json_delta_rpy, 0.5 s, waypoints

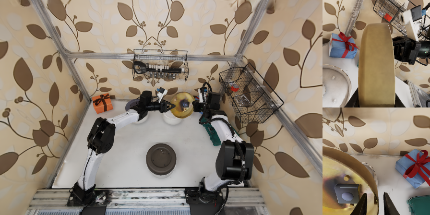R 474 -303 241, 84 22 -50, 17 -97 -15, 25. L 457 -151 237, 18 -97 -14, -82 -23 53, 36. Camera -117 -52 863, 66 -3 -75, -3 -100 2

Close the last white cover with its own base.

{"right": {"position": {"x": -11.4, "y": -1.3, "z": -2.7}, "rotation": {"roll": -0.1, "pitch": 1.4, "yaw": 0.5}}, "left": {"position": {"x": -0.6, "y": 0.1, "z": 6.6}, "rotation": {"roll": -0.8, "pitch": -1.2, "yaw": 0.1}, "grip": 0.21}}
